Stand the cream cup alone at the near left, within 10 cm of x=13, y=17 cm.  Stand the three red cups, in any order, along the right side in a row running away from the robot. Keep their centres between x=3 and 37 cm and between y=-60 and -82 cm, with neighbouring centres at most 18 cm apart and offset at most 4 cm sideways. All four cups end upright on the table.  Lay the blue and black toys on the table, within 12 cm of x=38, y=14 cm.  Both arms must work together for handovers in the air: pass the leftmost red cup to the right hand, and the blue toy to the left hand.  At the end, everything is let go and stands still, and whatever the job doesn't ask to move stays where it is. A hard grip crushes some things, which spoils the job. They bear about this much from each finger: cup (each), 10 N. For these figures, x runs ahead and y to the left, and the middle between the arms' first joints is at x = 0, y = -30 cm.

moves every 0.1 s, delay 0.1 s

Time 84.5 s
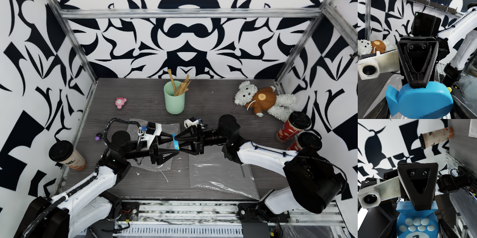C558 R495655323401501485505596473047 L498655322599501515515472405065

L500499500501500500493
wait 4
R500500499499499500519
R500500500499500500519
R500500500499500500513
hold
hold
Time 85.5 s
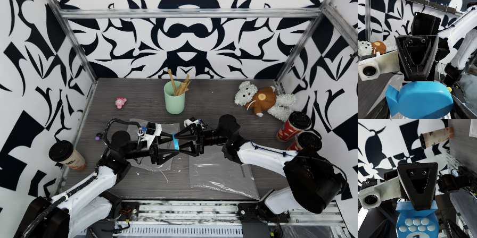C558 R495655323401501485505596473065 L498655322599501515515473405065

hold
R502501500 L495500499
R505501501 L490500498
R511501502 L483502497
R517501502 L479506495497501501490
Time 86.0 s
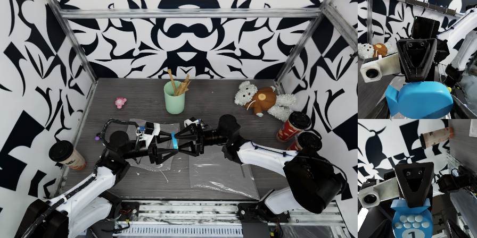C558 R497654324401501486505596473065 L495652323598498518517478404065

R524502501 L475516503492499504490
R527503499 L471526511487497507490
R521504497 L479528510486498507490
R517504496499497499500 L480527514485498507490
R514505495499496499500 L480526518485498507490
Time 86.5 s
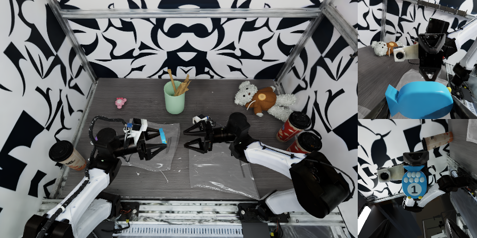C558 R504653326401500487504596473065 L486655328597504524525473407065

R515506496499497499500 L474527525484495508490
R511506496 L481524516486497506490
R508506495 L482525513486497506490
R506505495 L480526515486497507490
R507506496 L474528522484494507490
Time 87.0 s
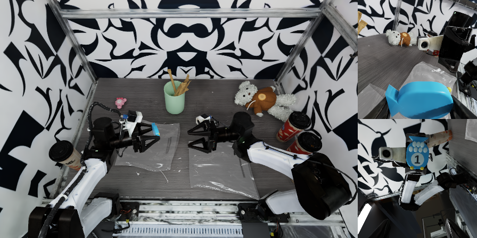C558 R507653326401500486504596474065 L476660339593516533537465414065

R506506497 L481524514487496505490
R505505496 L481526511486496505490
R503505496 L478526514485495507490
R503505496 L473526522484492508490
R503506497 L470529522483491509490
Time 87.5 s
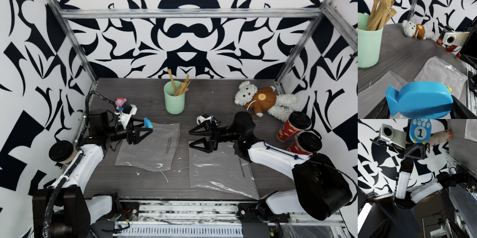C558 R508653326401500485504596474065 L466666351586530541550460423065

R503506497 L469532518481491509490
R502505497 L471531515481492508490
R501503498 L470530514481492509490
L469531513480491510490
L473528509482492509490
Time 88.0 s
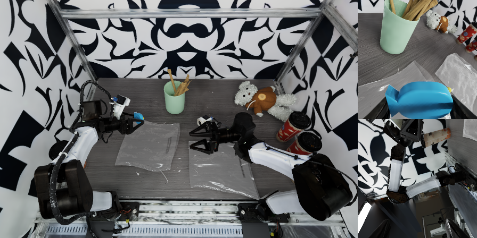C558 R509654325401500485505596473065 L453673362576547546565457437065

L471529508480491509490
L468531507479491510490
L473528505481492508490
L471529503480491509490
L469530501478491510490
